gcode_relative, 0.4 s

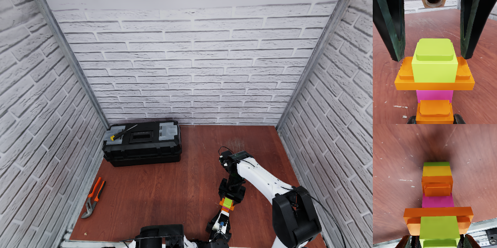R 235 -166 93, -28 13 -95, -43 -90 1, 49. L 197 -150 32, 89 -40 -20, -41 -91 -2, 31. Camera -53 -12 891, 69 4 -72, 3 -100 -3

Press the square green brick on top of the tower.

T1 G91 G1 X9.5 Y-1.7 Z41.4 A0.0 B0.0 C0.0 S49.4
T2 G91 G1 X-6.6 Y3.4 Z1.3 A0.2 B0.3 C0.1 S50.4
